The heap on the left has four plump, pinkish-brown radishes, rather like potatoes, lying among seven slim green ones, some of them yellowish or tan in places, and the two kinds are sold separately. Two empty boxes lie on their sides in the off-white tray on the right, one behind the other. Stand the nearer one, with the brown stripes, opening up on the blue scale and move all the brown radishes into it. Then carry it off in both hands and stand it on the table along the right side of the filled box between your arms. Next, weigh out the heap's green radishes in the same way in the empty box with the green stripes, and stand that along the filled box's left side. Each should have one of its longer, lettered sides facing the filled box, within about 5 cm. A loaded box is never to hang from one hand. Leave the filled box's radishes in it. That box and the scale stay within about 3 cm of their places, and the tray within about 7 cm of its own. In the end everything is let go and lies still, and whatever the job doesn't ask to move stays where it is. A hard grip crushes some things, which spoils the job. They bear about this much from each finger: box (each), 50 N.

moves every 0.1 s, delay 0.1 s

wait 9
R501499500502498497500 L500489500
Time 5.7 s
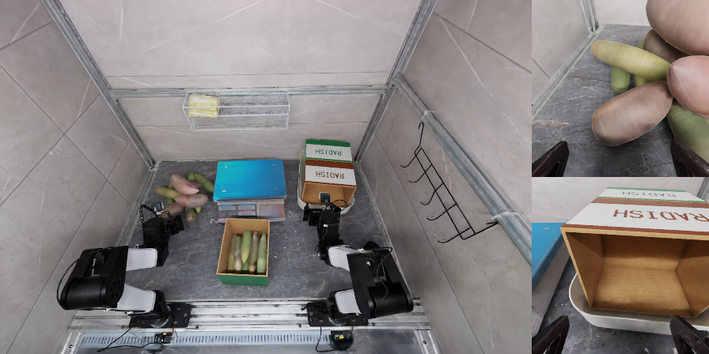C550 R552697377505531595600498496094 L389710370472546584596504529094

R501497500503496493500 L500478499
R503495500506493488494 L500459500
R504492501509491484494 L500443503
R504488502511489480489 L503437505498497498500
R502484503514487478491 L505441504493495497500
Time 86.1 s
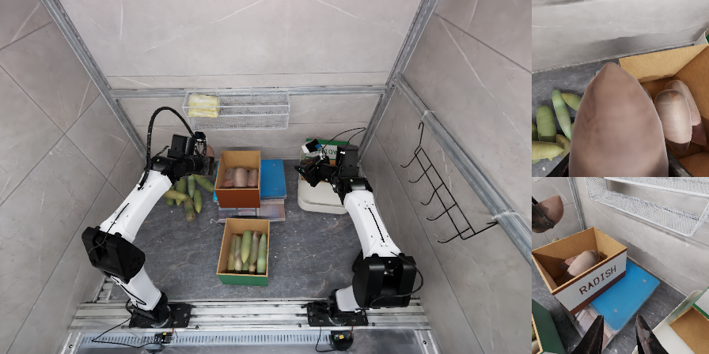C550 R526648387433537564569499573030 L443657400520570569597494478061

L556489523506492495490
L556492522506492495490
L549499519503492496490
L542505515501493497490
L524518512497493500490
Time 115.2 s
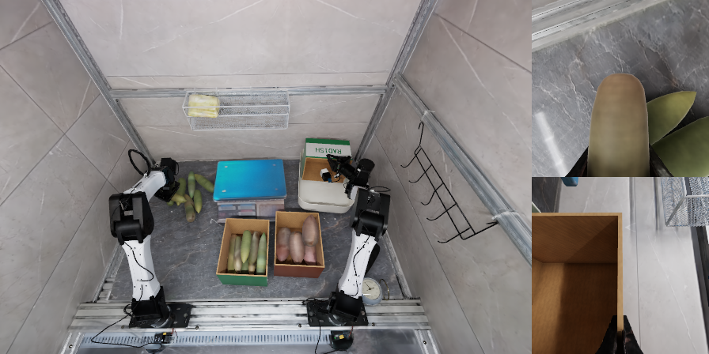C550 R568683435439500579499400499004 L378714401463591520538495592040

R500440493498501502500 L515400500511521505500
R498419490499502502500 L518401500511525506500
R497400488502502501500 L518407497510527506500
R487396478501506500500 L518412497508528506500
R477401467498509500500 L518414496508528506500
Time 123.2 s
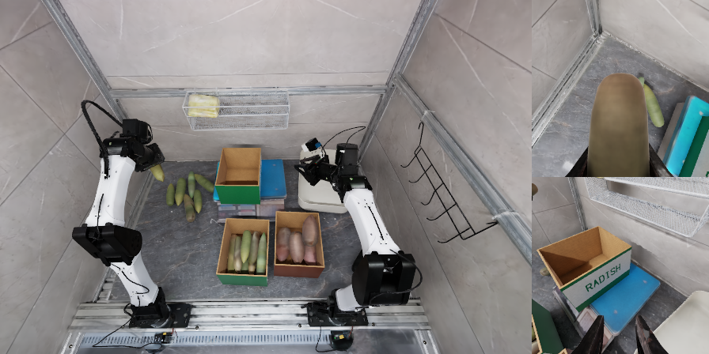C550 R526647388432537564568500573030 L390651398478580556586488550040

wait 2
R501501502
R501501501
hold
R500502501
R500502501
R500502501
R500502501
R500502501
L511500502501502500500
L523500505503505500500
L539500508505509499500
L551499510506512498500
L561493511509514497500
L566487513512515496500
L570487514512516496500
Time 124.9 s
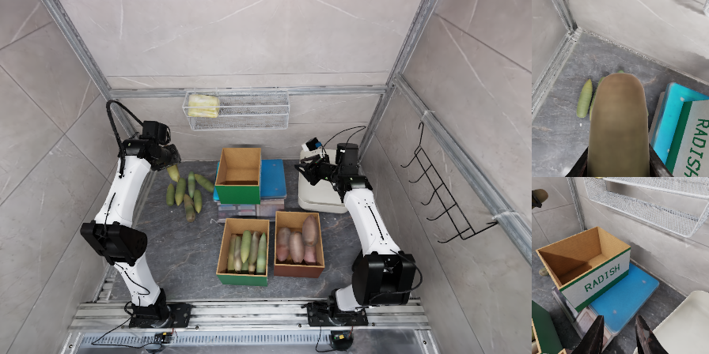C550 R526647388433537564569500573030 L407654402487579560592487537040

L571485513513516495500
L571485515513516495500
L571489517512516495500
L571493518511517495500
L573496521511517496500
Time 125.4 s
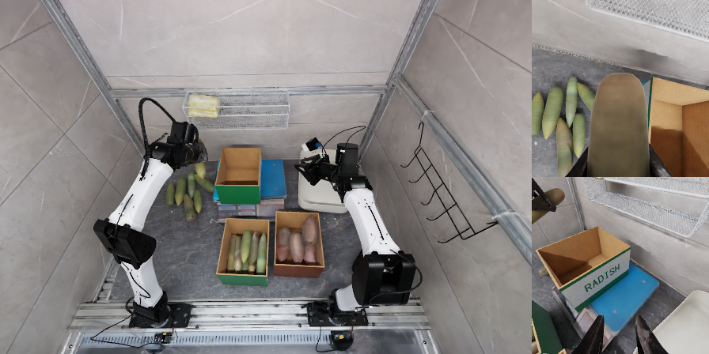C550 R526647389433537564569500573030 L436651406505571570597480514040

L574494521511518495500
L575489521512518495500
L571489520512518495500
L567492518512517495500
L552507517508514497500
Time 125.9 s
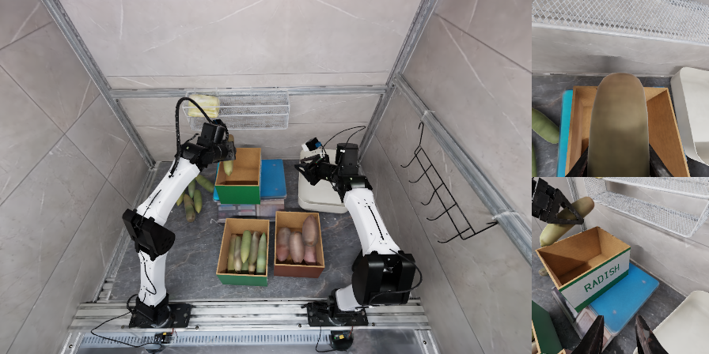C550 R526647389433537564569500573030 L464653413523564573597477489040

L539519517504511499500
L523529514501508499500
L514534509499506499500
L509535499499506498500
L507534493498506496500
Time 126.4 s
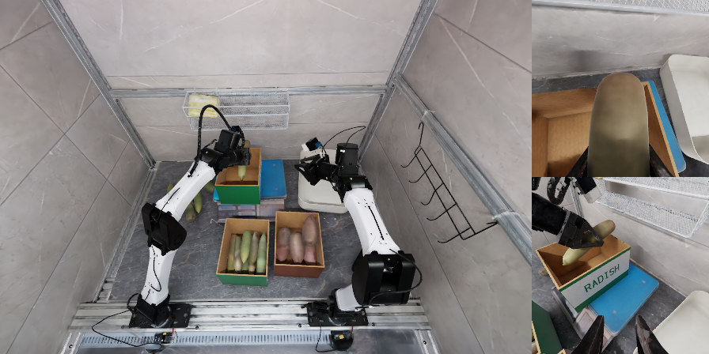C550 R526647389433537564569500573030 L476669416530567568595478479040

L506526488499505495500
L506509488501504492500
L508496493502502492500
L511494497501500493500
L512502500498498495500
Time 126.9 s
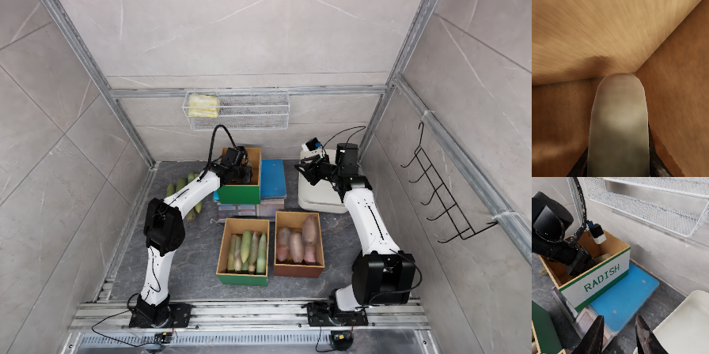C550 R526647389433537564569500573030 L477689412531575558595477478040

L511516500493497498500
L511523500492497499500
L509530497490497501500
L505524493491498501500
L503511495494498500500
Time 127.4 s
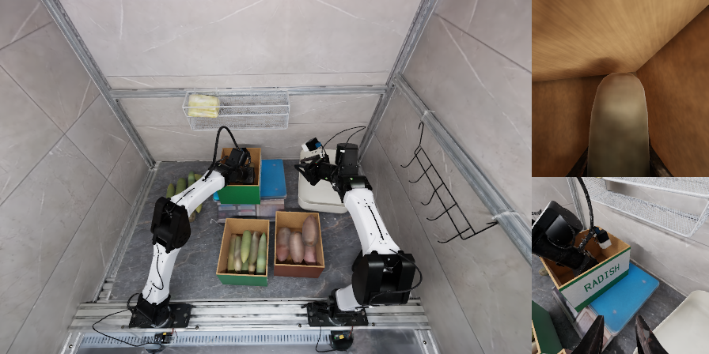C550 R526647389433537564569500573030 L479697413530579553596476482040

L502501497497499498500
L503496498
L503498498
L503498498
L502498498
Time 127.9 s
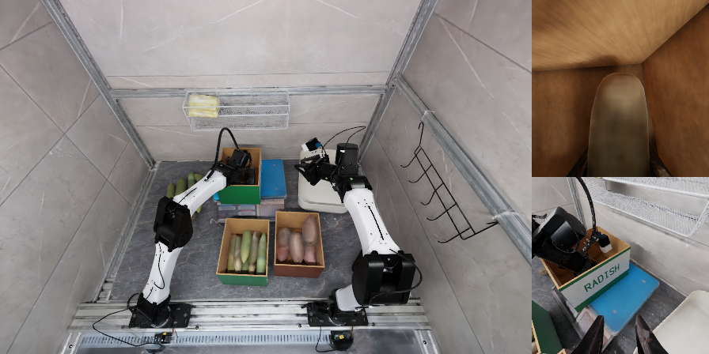C550 R526647389433537564569500573030 L479697412529580552596476483040

L502498499
L502498499500500499514
L501498499500500500511
L501498499501500500507
hold
